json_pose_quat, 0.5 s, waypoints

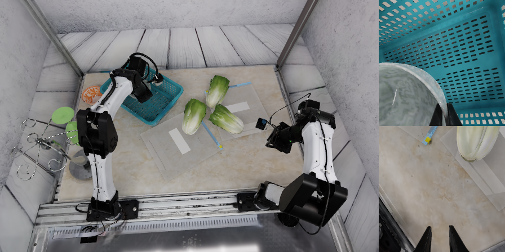R 201 -336 164, 16 29 -94, 87 -49 0, 23. L 498 178 113, 35 -6 -93, -80 -54 -27, 4. Camera -96 2 912, 46 -3 -89, -6 -100 0
{"right": {"position": [0.201, -0.336, 0.164], "rotation": [0.086, -0.852, -0.495, -0.145], "gripper": 0.023}, "left": {"position": [0.498, 0.178, 0.113], "rotation": [0.062, -0.861, 0.475, -0.171], "gripper": 0.004}}

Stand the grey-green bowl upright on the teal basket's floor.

{"right": {"rotation": [0.087, -0.852, -0.495, -0.145], "gripper": 0.024}, "left": {"position": [0.510, 0.178, 0.081], "rotation": [0.080, -0.873, 0.446, -0.182], "gripper": 0.000}}
